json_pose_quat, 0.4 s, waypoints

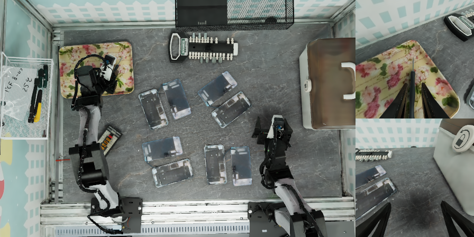R 349 -275 77, 88 -6 -48, -5 -100 3, 93. L 526 340 54, 64 -29 -71, -41 -91 0, 26. Camera 218 79 1457, 9 0 -100, 3 -100 0
{"right": {"position": [0.349, -0.275, 0.077], "rotation": [0.028, 0.860, -0.015, 0.510], "gripper": 0.093}, "left": {"position": [0.526, 0.340, 0.054], "rotation": [0.081, 0.904, -0.192, 0.373], "gripper": 0.026}}

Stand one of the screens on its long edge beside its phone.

{"right": {"position": [0.253, -0.195, 0.059], "rotation": [-0.057, 0.918, -0.041, 0.390]}, "left": {"position": [0.442, 0.270, 0.108], "rotation": [0.187, 0.957, 0.059, 0.216], "gripper": 0.044}}
